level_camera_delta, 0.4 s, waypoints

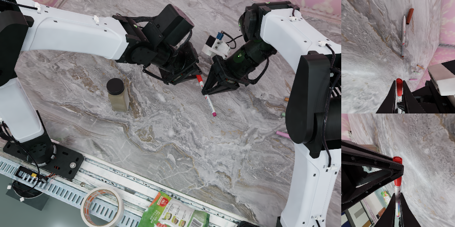R 93 617 363, -62 75 -21, 73 66 20, 9. L 67 618 418, 62 77 17, 73 -64 23, 12. Camera 703, 0 90 44, 100 0 0

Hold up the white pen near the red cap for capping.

R494493530512500503491 L505502468492508499488
